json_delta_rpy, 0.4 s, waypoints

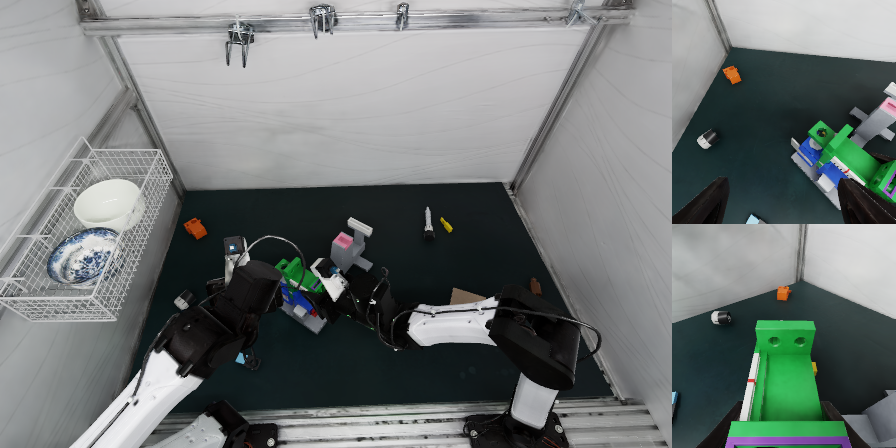R 293 123 149, 59 75 -29, 78 -62 0, 51. L 240 244 273, 82 13 -55, 15 -99 -1, 81. Camera -129 82 875, 64 -2 -77, -4 -100 -1

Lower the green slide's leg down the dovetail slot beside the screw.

{"right": {"position": {"x": -3.2, "y": -3.4, "z": -19.7}, "rotation": {"roll": -0.2, "pitch": -0.2, "yaw": 0.0}, "grip": 0.42}, "left": {"position": {"x": 0.2, "y": 0.0, "z": 0.4}, "rotation": {"roll": -0.2, "pitch": 0.2, "yaw": 0.8}}}
